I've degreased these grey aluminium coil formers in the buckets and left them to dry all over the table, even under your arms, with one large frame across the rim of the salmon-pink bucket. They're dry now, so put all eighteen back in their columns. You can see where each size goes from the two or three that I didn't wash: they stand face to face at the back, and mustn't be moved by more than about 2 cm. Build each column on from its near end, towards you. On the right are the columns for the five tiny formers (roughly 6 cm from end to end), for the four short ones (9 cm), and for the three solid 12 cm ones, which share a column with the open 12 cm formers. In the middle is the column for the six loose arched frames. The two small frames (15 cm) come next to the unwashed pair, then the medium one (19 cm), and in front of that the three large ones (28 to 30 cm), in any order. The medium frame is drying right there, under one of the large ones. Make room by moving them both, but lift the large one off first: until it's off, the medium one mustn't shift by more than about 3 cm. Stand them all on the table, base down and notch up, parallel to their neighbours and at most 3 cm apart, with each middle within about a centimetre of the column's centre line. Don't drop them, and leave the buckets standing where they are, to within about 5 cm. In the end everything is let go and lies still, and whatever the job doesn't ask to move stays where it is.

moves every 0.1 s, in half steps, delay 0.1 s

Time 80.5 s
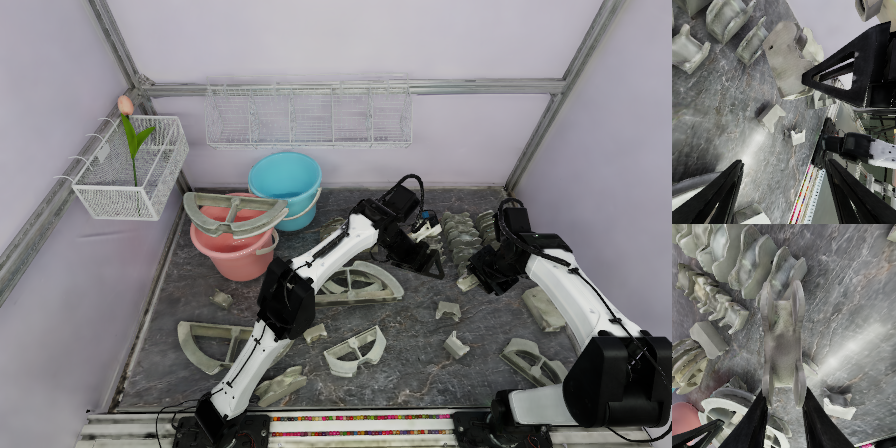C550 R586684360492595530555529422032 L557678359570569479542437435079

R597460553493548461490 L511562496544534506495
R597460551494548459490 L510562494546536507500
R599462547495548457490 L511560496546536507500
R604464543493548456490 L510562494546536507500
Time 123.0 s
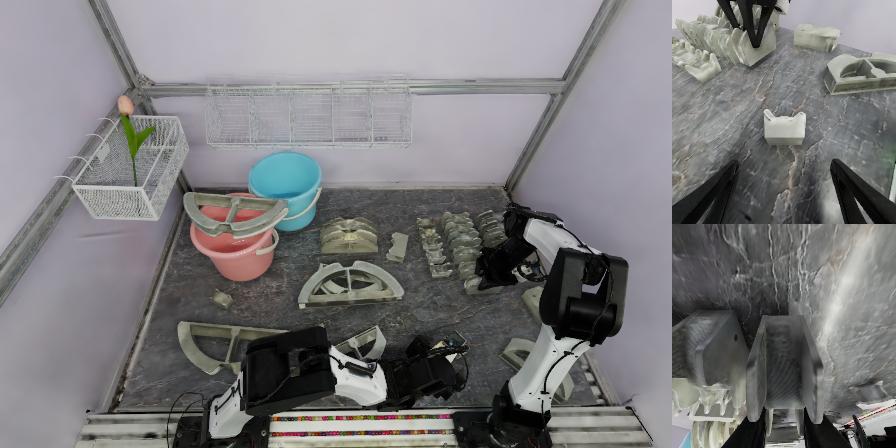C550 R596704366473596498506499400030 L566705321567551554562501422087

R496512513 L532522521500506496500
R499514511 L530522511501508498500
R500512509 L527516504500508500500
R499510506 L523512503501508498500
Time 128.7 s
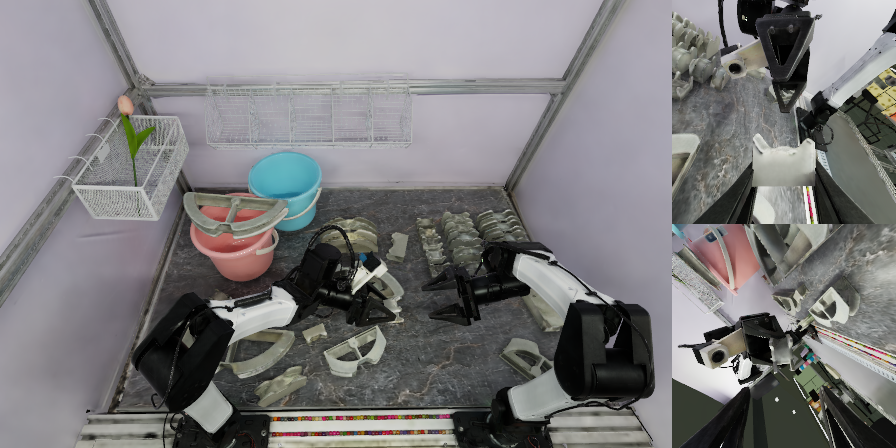C550 R548669335405529491529577443066 L531673332595525483498447415049

R466476496513500520500 L495488488
R473478500510502516500 L496500494
R481484497507502513500 L498506499
R485486495507500508500
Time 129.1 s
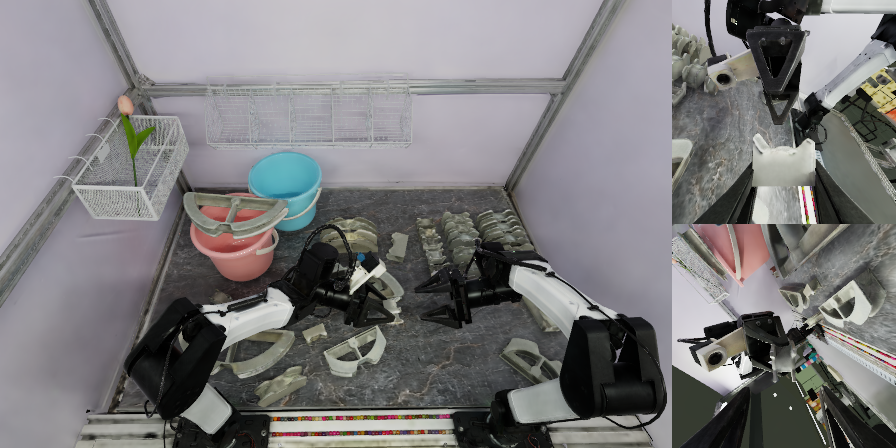C550 R543668334403524492524581446066 L530670330595523480495448415049

R486488493508498506500
R486490488506498505500
R488492487506498505500
R491490491506498505500
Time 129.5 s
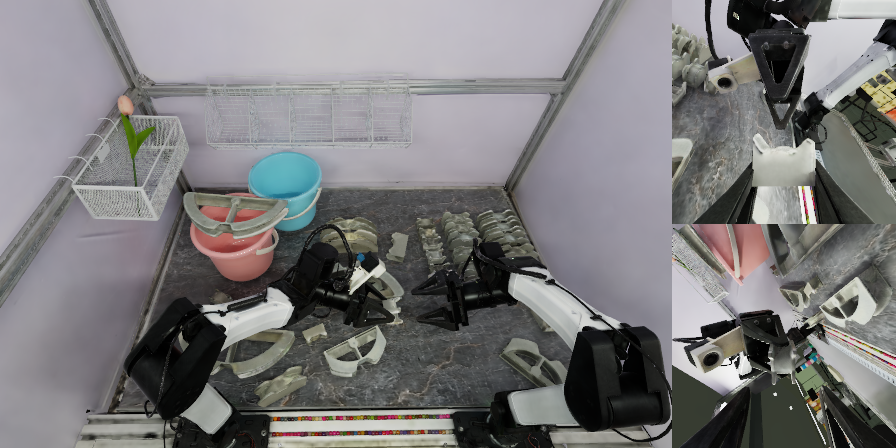C550 R541669332403523491524581446066 L530671330595523480495448415049

R495488497508498506500
R496488498509498504500
R496488498508498506500
R496488498508498506500
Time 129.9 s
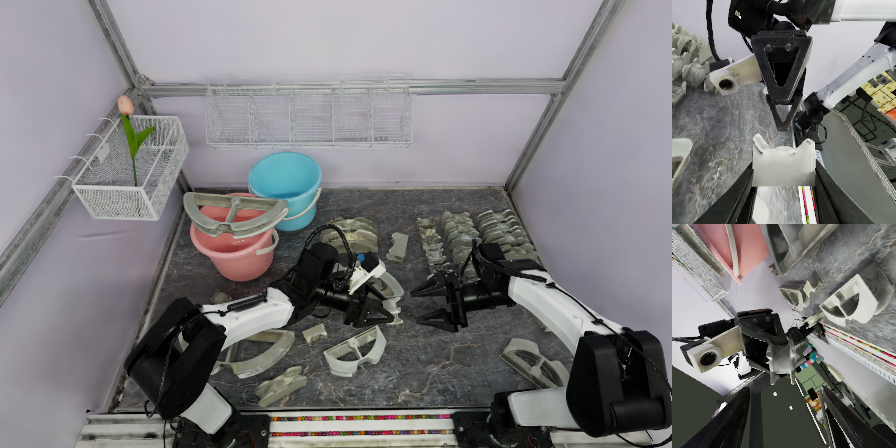C550 R541669332403523491524581446066 L530671330595523480495448415049

R496488498508498506500
R496488498508498506500
R496490498507500504500
R499492497505500503500
R499496497
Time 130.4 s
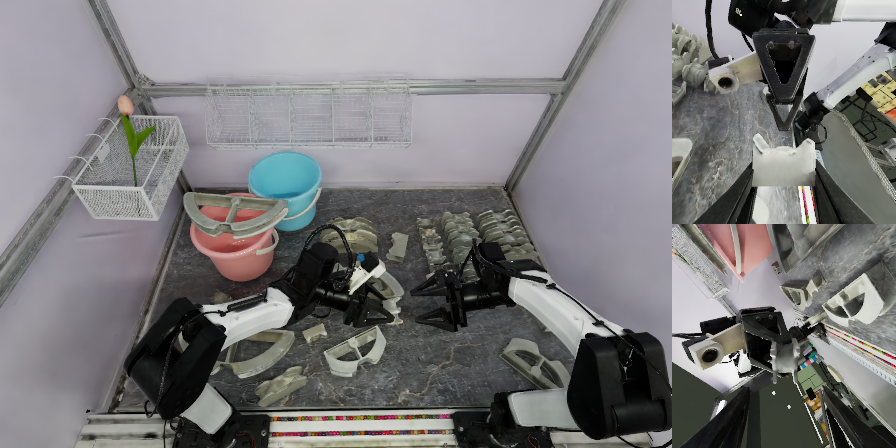C550 R540667332403522491523583449066 L530671330595523480495448415049

hold
hold
hold
hold
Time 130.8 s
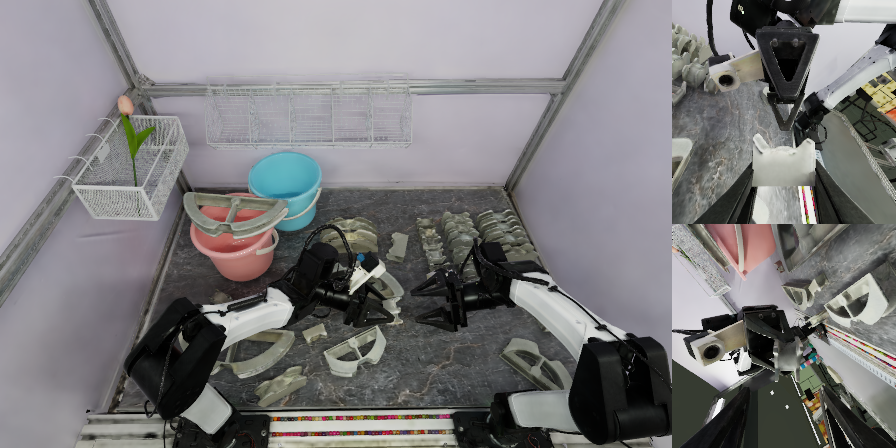C550 R540667332403521492523584450066 L530671330595523480495448415049

hold
hold
R487508504497500496500
R474512507496500494500
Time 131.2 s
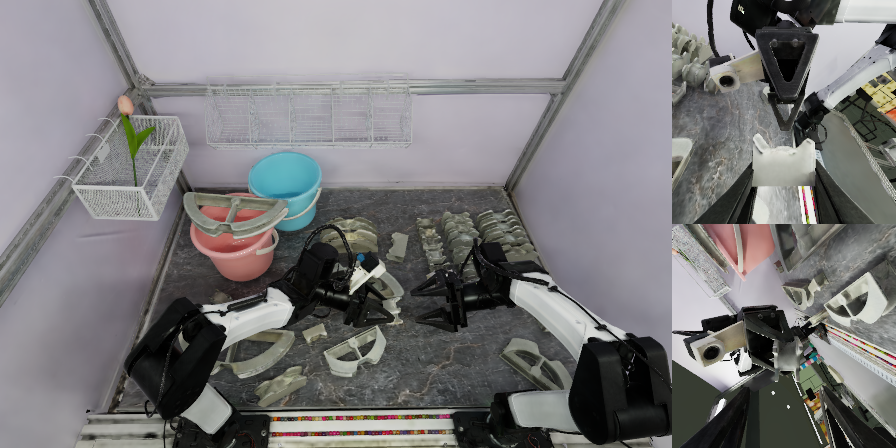C550 R540667332403521491523583449066 L530671330595523480495448415049

R463512506499500493500
R463508511503504495500
R467508517504506496500
R473506522506508496500
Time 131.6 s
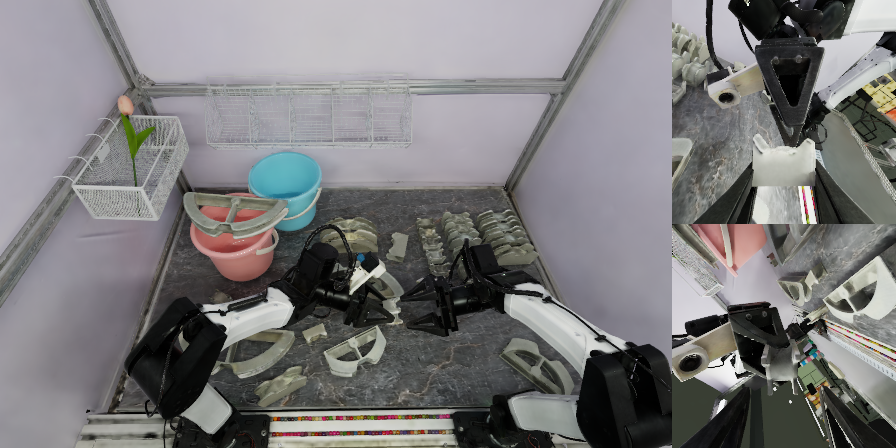C550 R535669329403521487525581446066 L530671330595523480495448415049

R479502525506508496500
R483502521509508496500
R486502515509506496500
R486504511508504497500
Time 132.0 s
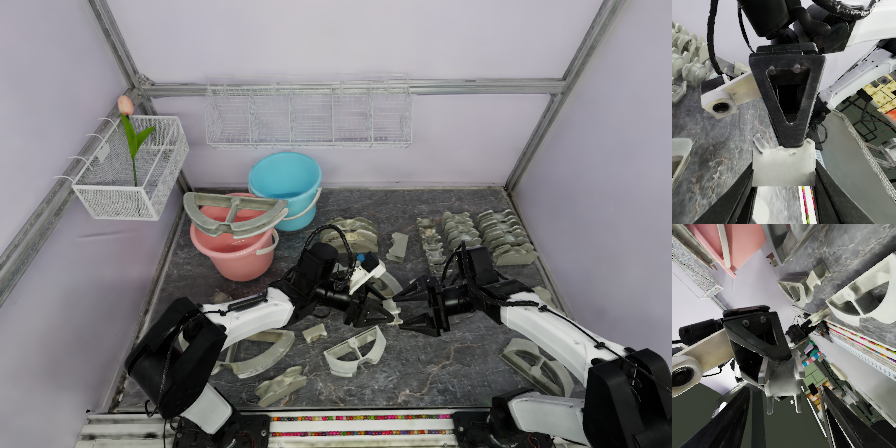C550 R531670329403521488525580445066 L530671330595523480495448415049

R487506509506504496500
R490506511506504496479
R496504513508506497479
R499502515509506496488
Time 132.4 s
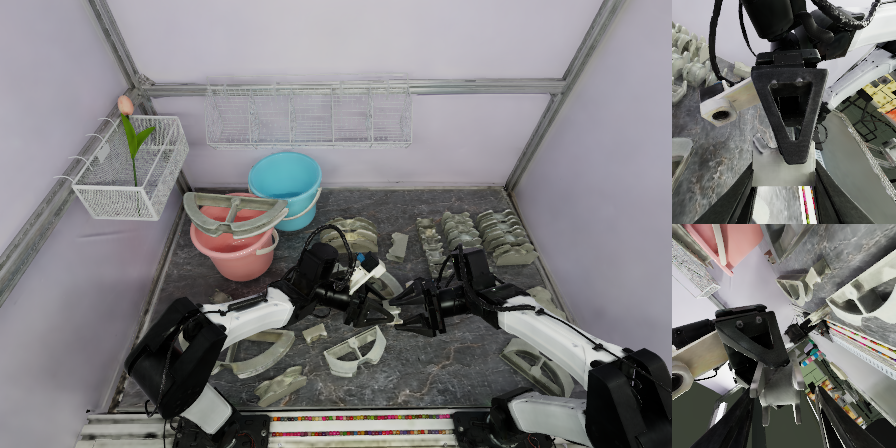C550 R529670328403521486525580445057 L530671330595523481495448415049

R500502513509506496500
R500500513509506496500
R500500513509506496500
R499498511508504497500
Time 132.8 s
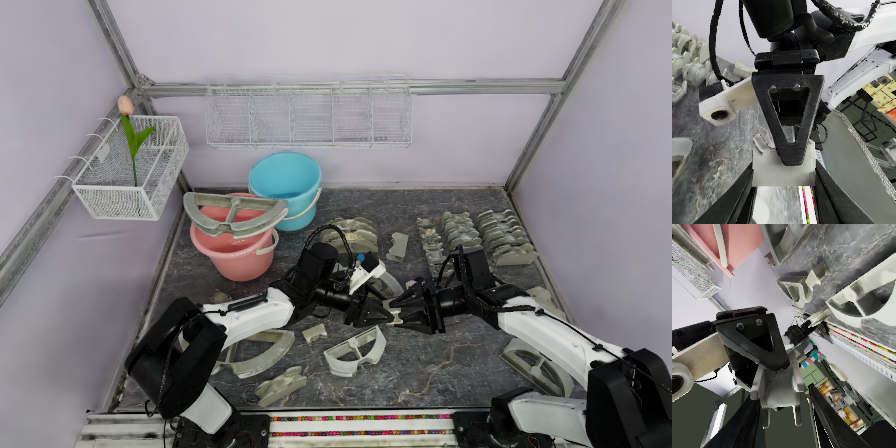C550 R529671329403522488525580445046 L530671330595523481495448415049

R500498509505504498500
R499498506
R500498504
hold
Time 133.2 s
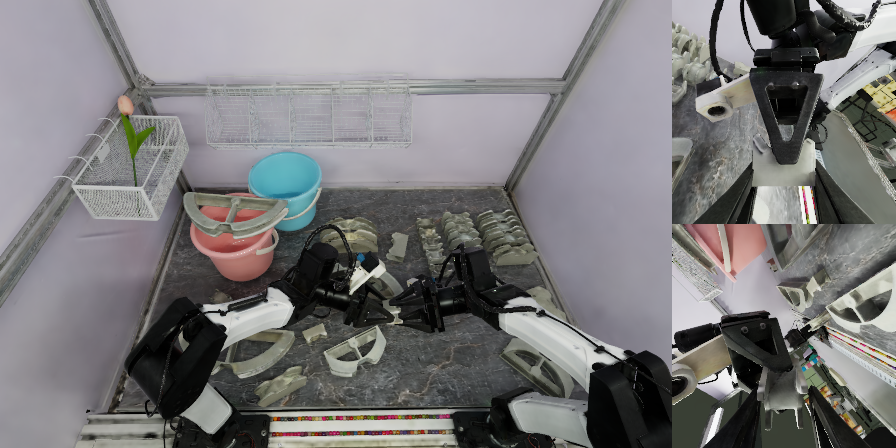C550 R529671330403524490525581447046 L530671330595523481495448415049

hold
hold
R500500500500498500460
R498500499500498500460
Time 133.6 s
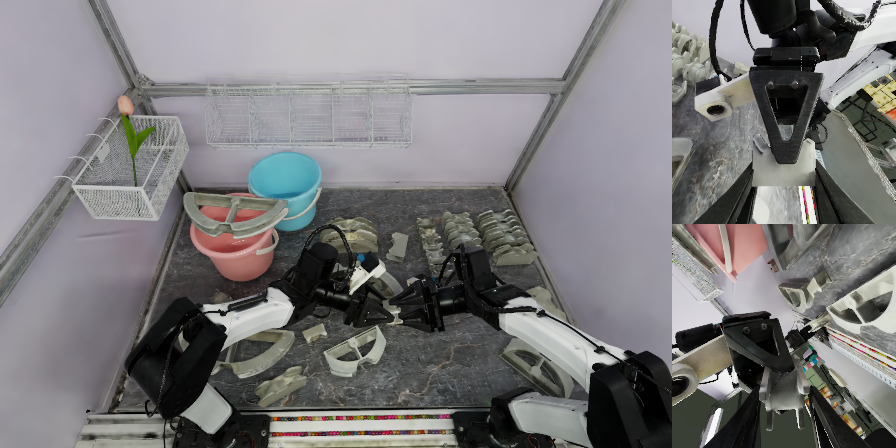C550 R529671330403524490525581447039 L530671331595523481495448415049

R498496499501498503469
R498494499501498503469
R498494499501498503469 L503498499500500500531
R498492499 L501498498500500500531
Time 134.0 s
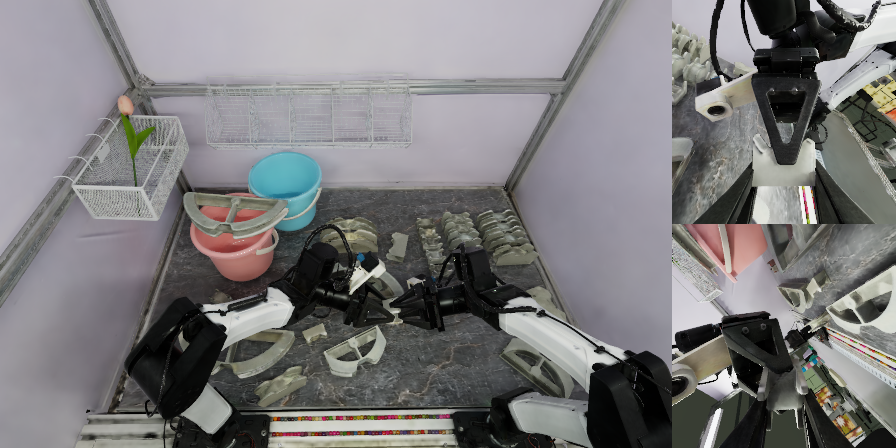C550 R529671330403524490525581447032 L530671331595523481495448415050

R498492499 L500498500500500500527
R498492499 L500500500
R498492499 L490496502
R500492500 L479494503
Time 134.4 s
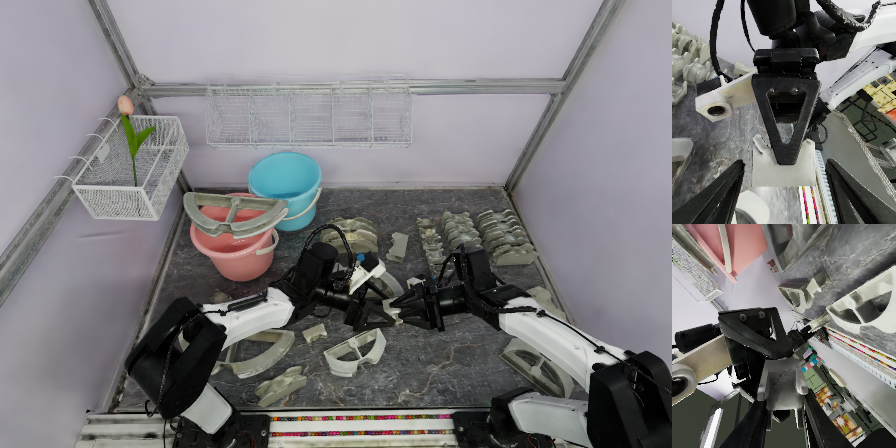C550 R529671330403524490525581447032 L530671331595523481495448415078

R505494498 L459492506499498502500
R511496496 L442488504496500503500
R520500496500498500490 L435490501492496507500
R526504497498498499490 L435496496487494513500
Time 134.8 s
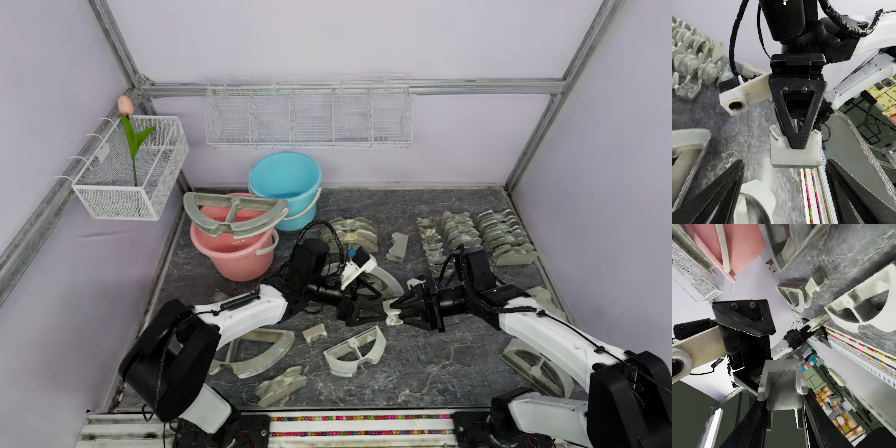C550 R530671330404524490526581447032 L524670334596525484500448415078

R533512501495502493490 L445508497479486521500
R535522502490504488490 L454516502473478527500
R532534507482508478490 L460518504475476528500
R532542516476512468490 L462518508477472529500
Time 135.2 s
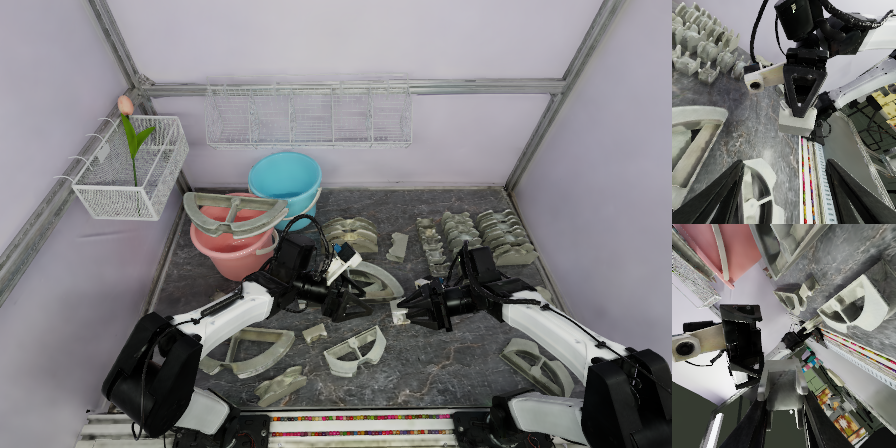C550 R534673331404528492528578444032 L517671336594532490511442419078

R533548523473516460490 L461514507477470529500
R535550529470520456490 L459512506477470529500
R538552530471522454490 L455510504477468529500
R540552531468524453490 L451512504479466530500
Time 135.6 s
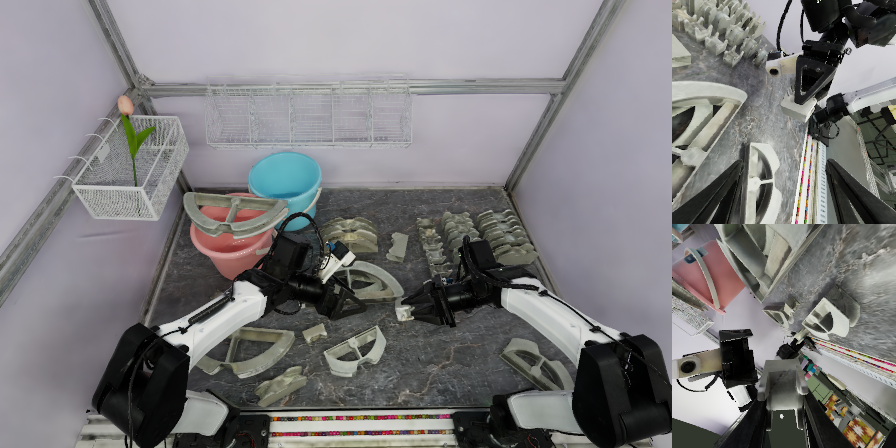C550 R538678335410543495536567434032 L512672338590543499529438427078

R544550533468526453490 L446514500478466531500
R547550535466528452490 L443516498478464531500
R550548534467530450490 L439516496478462531500
R553548533467530450490 L435516492477462533500
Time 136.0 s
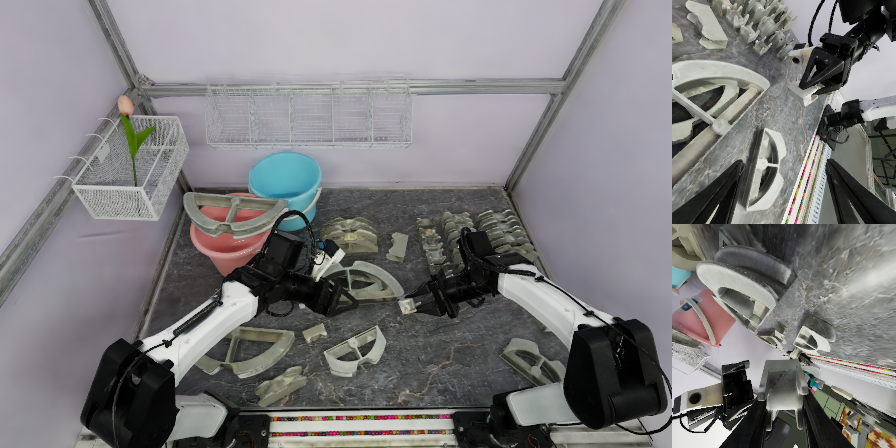C550 R542683341419559499540553425032 L506673339584554507545437436078

R556548530470532449490 L431516490477462533500
R560546528470532449490 L428514487479462534500
R565544526471534447490 L424516482479460534500
R567542527472534448490 L422516477479460534500
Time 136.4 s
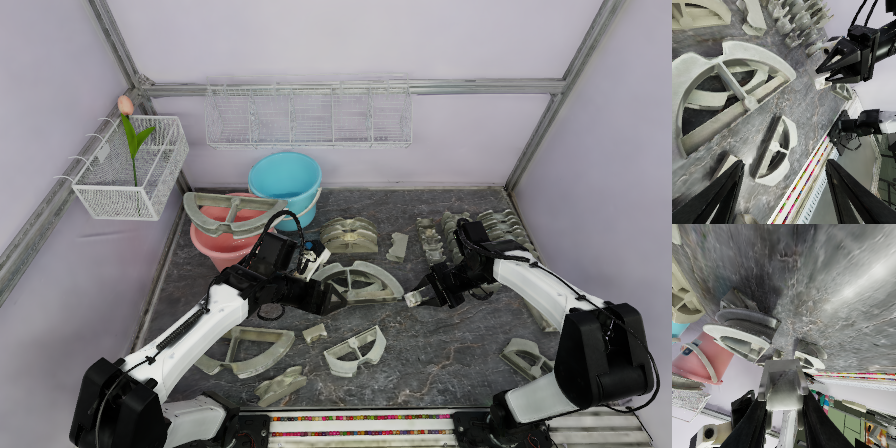C550 R547688348434575502539536415032 L498674339573566516564441451078

R572540525473534446490 L419514475480460535500
R576540522473536446490 L416512471480460535500
R579536521476536445490 L411510467479460537500
R582534519477536444490 L409510463481460538500
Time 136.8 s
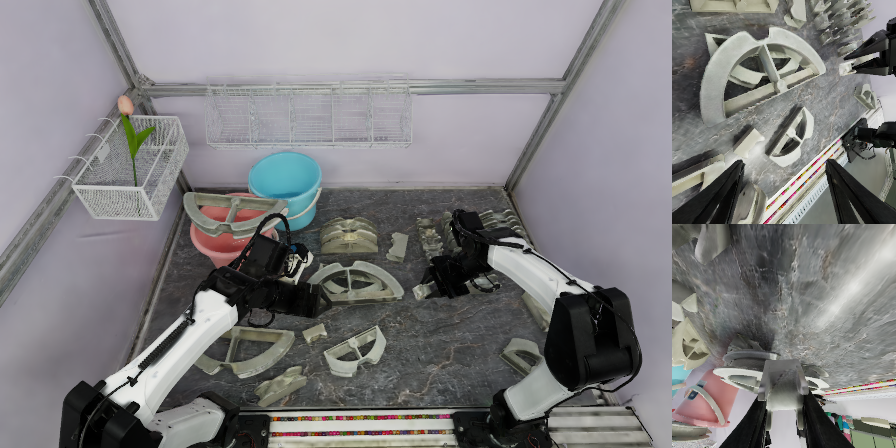C550 R556693355455589504531519407032 L487675337557579523581450469078

R585530518479536445490 L406510460481460538500
R588528517479536443490 L403510456483462538500
R591526519482536442490 L401504453486462538500
R591526519484536443490 L403502452487464536500
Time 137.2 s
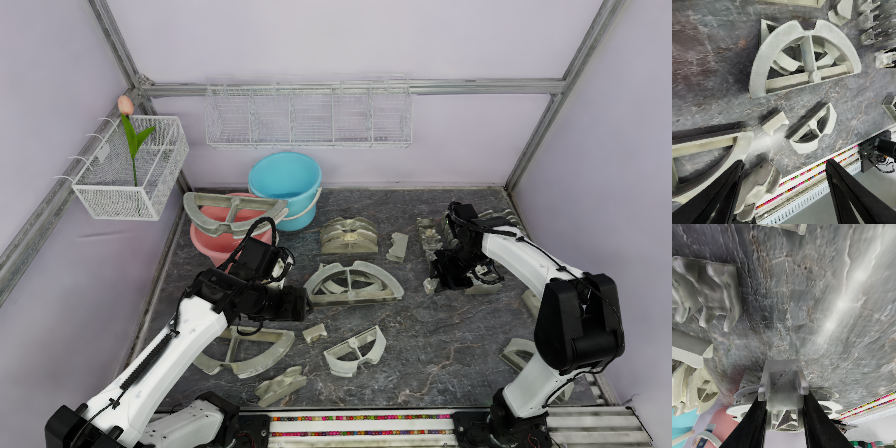C550 R564695361476597504519509402032 L475675333540588527592463486078

R576520509487528455490 L426502461488472528500
R559528507490520466490 L436502463490476524500
R546532507493514474490 L445504466492478521500
R537536512493512479490 L449500468493480519500
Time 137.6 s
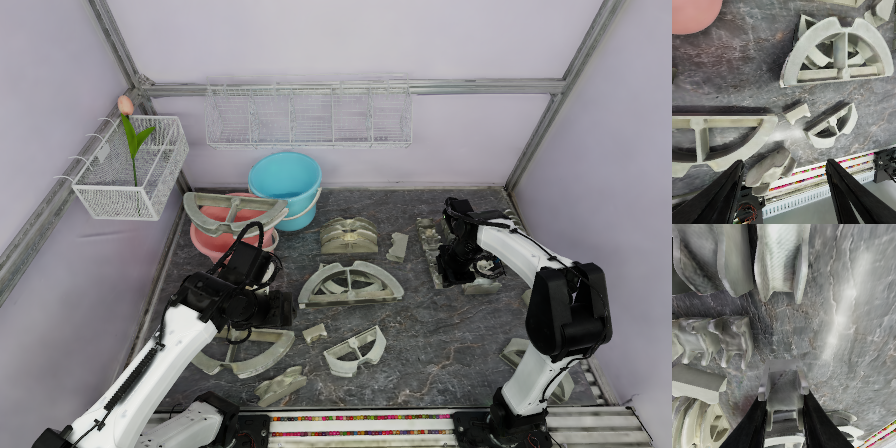C550 R571698365492600504509505401032 L467674329527592529596473497078

R532534516496510482490 L453498472494482517500
R528530512496506487490 L461498476496486513500
R524526505495504488490 L468500479496488512500
R522526500494504490490 L472500479497490510500
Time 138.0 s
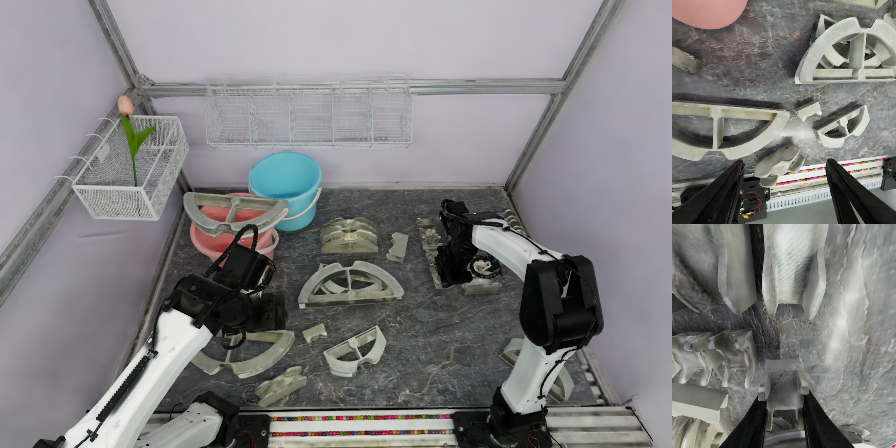C550 R572702368495600504507505400032 L462673327520593530598478503078

R521528495491502491490 L475498483496492507500
R520530492491502491490 L477498484496492507500
R521532488488502492490 L477498484498492508500
R521528486488502492490 L479500483496494507500
